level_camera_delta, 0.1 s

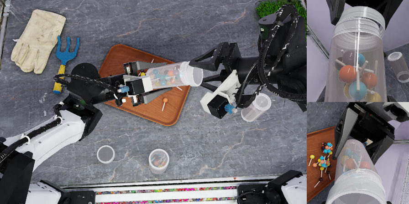R 104 560 280, -81 54 22, -43 -81 41, 56. L 30 613 296, 97 -4 22, 21 49 -85, 54. Camera 864, 1 94 35, 100 -1 0

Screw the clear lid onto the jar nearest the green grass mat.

R489500504499499495459 L501499499500500500458
